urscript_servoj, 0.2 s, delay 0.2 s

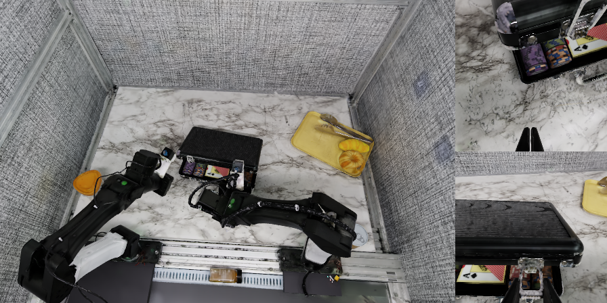R joints 72 94 56 -34 61 68, 240 -53 149, 88 -15 -45, -15 -99 3, 21. L joints -22 55 35 -34 2 3, 235 197 121, 50 -26 -82, -45 -89 0, 0. Camera -139 -39 992, 49 3 -87, 5 -100 0
servoj([1.2562, 1.6326, 0.9771, -0.6007, 1.0600, 1.1940]) # right
rq_move(195) # right
servoj([-0.3911, 0.9669, 0.6062, -0.6000, 0.0383, 0.0529]) # left
rq_move(255) # left

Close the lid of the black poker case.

servoj([1.3199, 1.7822, 0.8562, -0.4651, 1.0548, 1.3495]) # right
rq_move(227) # right
servoj([-0.3911, 0.9669, 0.6062, -0.6010, 0.0383, 0.0529]) # left
